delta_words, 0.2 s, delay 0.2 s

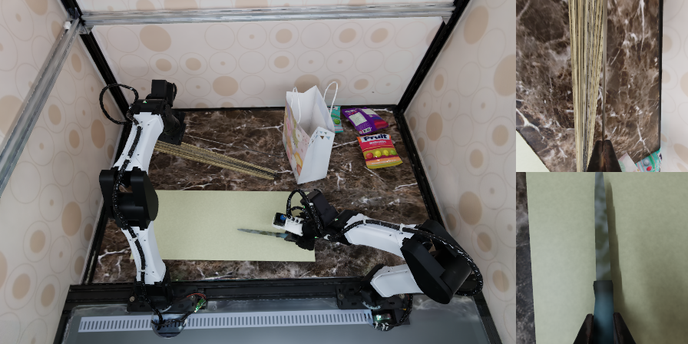R 95 945 355, -58 80 12, 19 -1 98, 17. L -260 801 657, 5 90 44, 21 -44 87, 0. Camera 985, 0 85 53, 100 0 0

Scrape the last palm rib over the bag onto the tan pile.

R left 5 down 4 near 9 tipnear 1 ccw 3 tipleft 2 close 17 L left 9 down 111 away 46 tipnear 9 cw 9 tipright 7 close 1
